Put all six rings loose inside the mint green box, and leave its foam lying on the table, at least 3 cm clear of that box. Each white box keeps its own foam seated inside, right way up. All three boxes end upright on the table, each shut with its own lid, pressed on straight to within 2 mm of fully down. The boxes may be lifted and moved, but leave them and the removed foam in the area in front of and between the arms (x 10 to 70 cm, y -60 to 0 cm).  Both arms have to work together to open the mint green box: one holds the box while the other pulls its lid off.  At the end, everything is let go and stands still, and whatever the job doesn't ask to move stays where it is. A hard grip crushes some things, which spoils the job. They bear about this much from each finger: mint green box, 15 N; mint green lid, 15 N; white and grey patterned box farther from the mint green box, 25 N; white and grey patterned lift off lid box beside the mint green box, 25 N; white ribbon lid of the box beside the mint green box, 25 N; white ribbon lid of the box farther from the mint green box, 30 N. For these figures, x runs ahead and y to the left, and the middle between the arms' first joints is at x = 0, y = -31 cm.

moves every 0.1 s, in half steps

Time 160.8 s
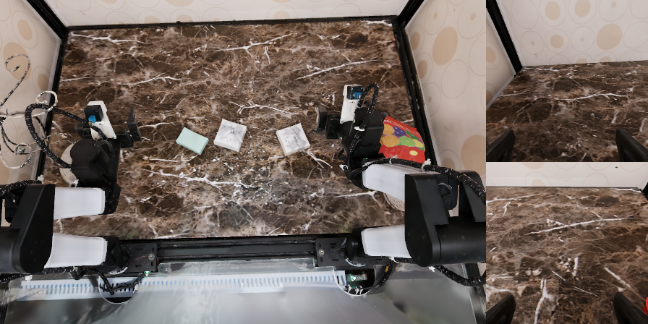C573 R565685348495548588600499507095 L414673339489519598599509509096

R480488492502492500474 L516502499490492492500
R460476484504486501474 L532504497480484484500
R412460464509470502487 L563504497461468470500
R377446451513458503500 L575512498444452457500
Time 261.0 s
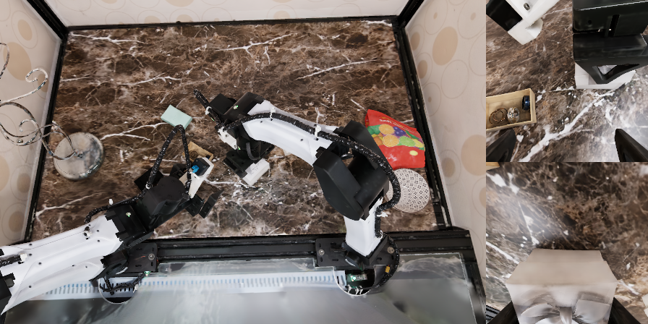C573 R504695307503599485570509571076 L477688296554562557573500431094

R502496502519502504500
R501492504526502505500
R497496505526502505500
R494498510526502505500
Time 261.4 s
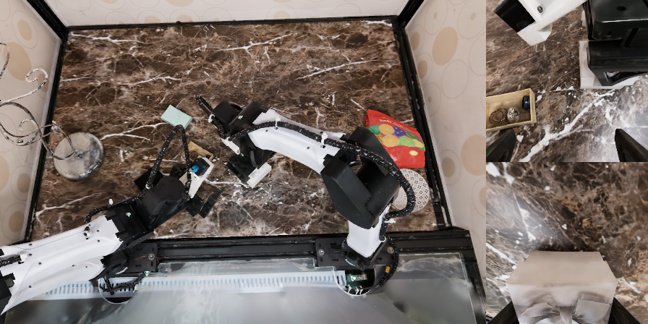C573 R505695305502600492570504571076 L477688296554562557573500431094

R492504512519504504500
R492508512515502503500
R492508510511502504500
R492512510509502502500
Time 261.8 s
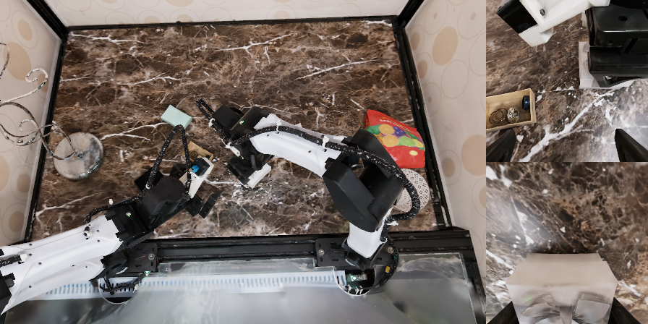C573 R505697306501600496570502571076 L477688296554562557573500431094

R495516507509502502500
R493516508508502500500
R497522505506502501500
R497524505
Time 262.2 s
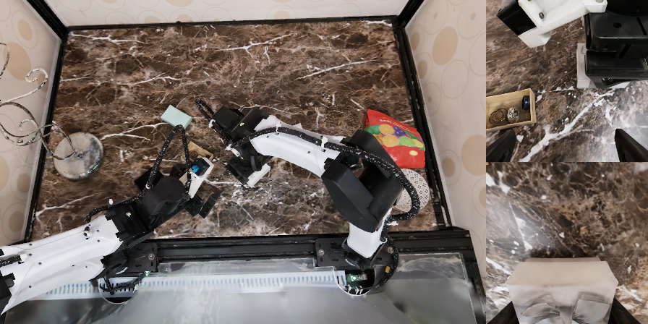C573 R505698306500600498571502571076 L477688296554562557573500431094

R498526502
R498526502
R498524502
R499524504
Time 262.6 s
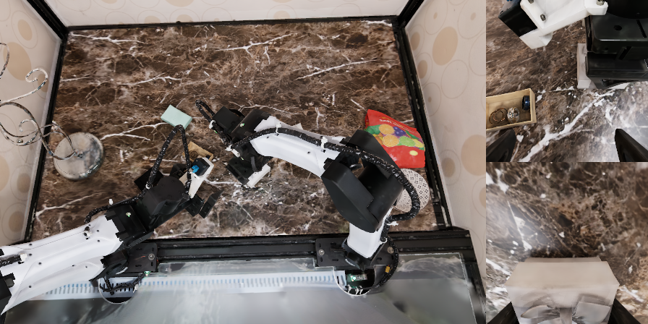C573 R505698306500600498571501571076 L477688296554562557573500431094

R499522504
R499522504
R497522505
R497522505
R497522505
R501502504
R504482501
R539466492
R574450482
R619454464
R645464462
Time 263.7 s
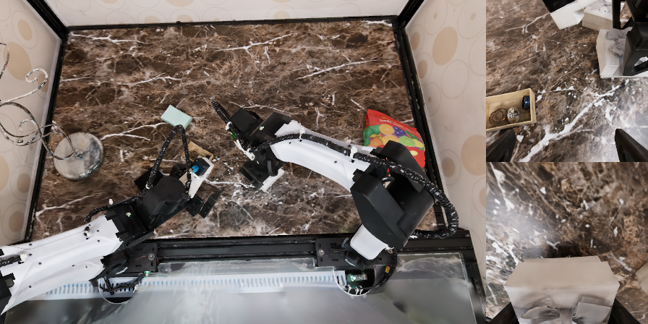C573 R517693302500600498572501569076 L477688296554562557573500431094

R639488464
R622506467504494499500
R584524480504492501500
R555538490506490501500
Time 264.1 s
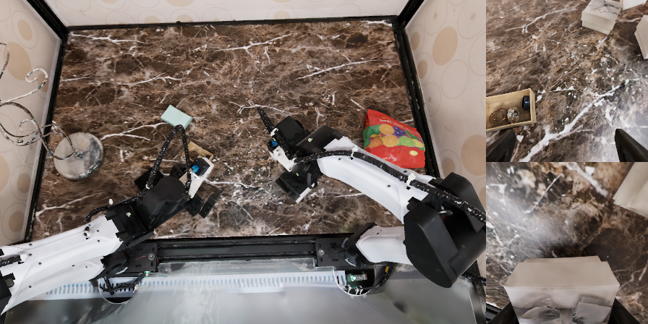C573 R536694295501600496573502568076 L477688296554562557573500431094

R526540505507492503500
R509536512509492504500
R498520519511496504500
R498518517509498504500
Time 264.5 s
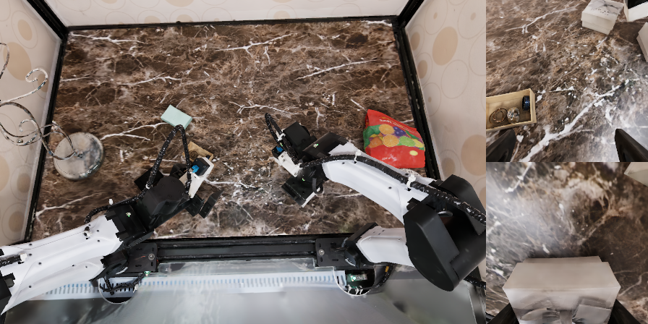C573 R540698293501600495571502570076 L477688296554562557573500431094

R498516517509498502500
R498516517509498502500
R498516517509498502500
R498516517509498502500
R498516517509498502500
R498516517509498502500
R498516517509498502516
R498516517509498502516
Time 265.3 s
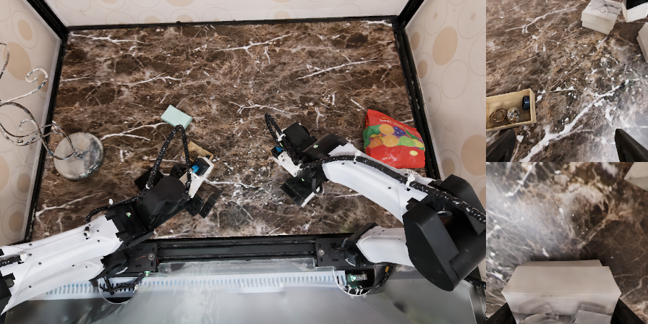C573 R540699294500600497571502571086 L477688296554562557573500431094

R498512517507498503510
R501504512
R501500506
hold
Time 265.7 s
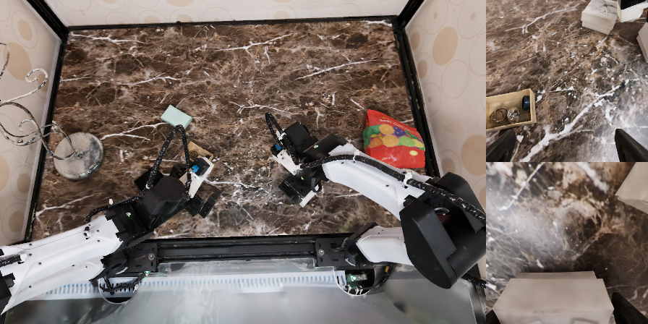C573 R539700296499600500570501571091 L477688296554562557573500431094

R503478497
R503456495
R501426504500512498500
R497402515502524502500
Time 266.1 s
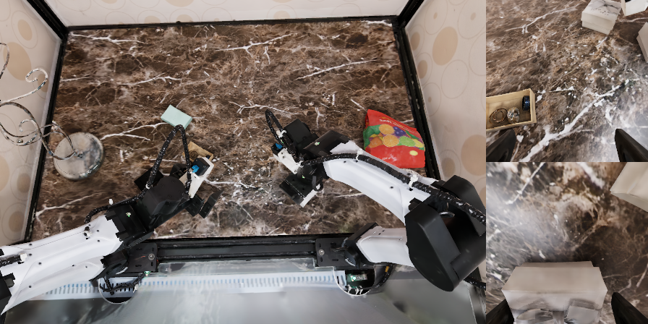C573 R539695296500600499571501570091 L477688296554562557573500431094

R498404529502560502500
R503418534498592500500
R507446543494618499500
R506468554491630498500
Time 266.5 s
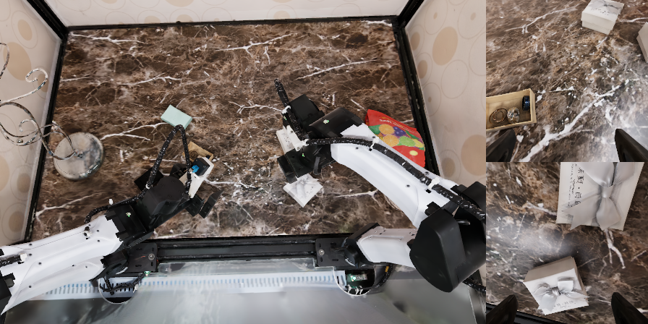C573 R538684305498600502593501537091 L477688296554562557573500431094

R503486559491640498500
R499490562494644499500
R496488566498648500500
R496488568500650502500
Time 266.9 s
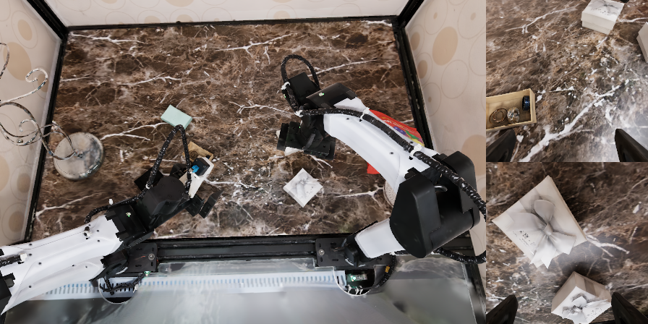C573 R538684315500600500595500470091 L477688296554562557573500431094

R496490566498642500500
R497494560498636500500
R496496548498618500500
R498496537498604500500
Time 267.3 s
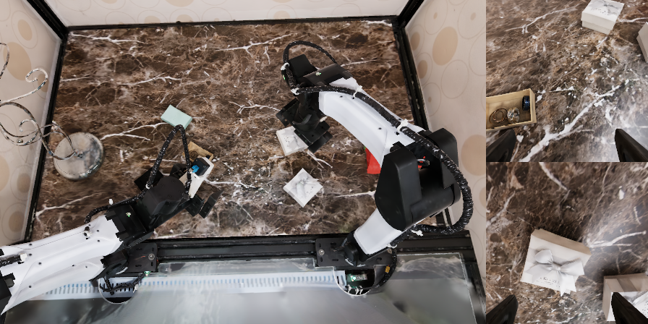C573 R537684325500600500561501421091 L477688296554562557573500431094

R499496525498580500500
R500494518498562500500
R502494508498540500500
R501492504498526500500
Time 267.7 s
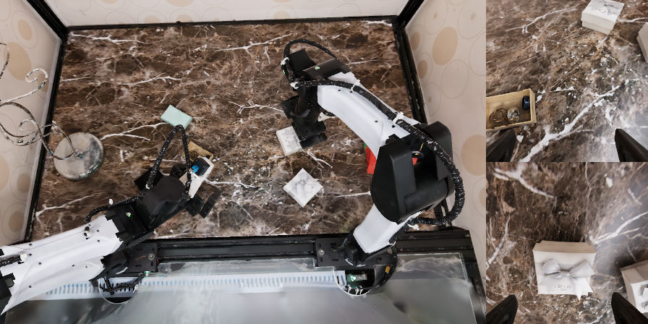C573 R537685328500600501537501407091 L477688296554562557573500431094

R500492502498516500500
R500492502498510500500
R500492500498508500500
R500492500498506500500
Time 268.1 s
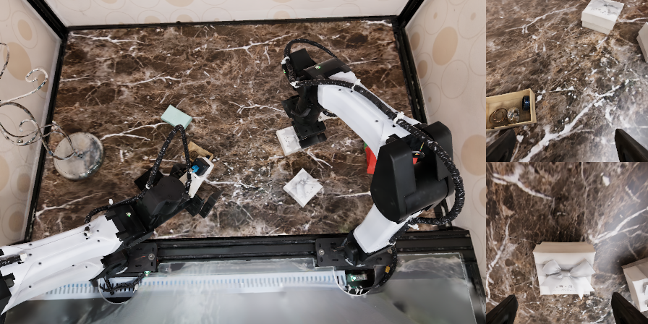C573 R537684329499600501534501406091 L477688296554562557573500431094

R500494498
R500496498
hold
hold
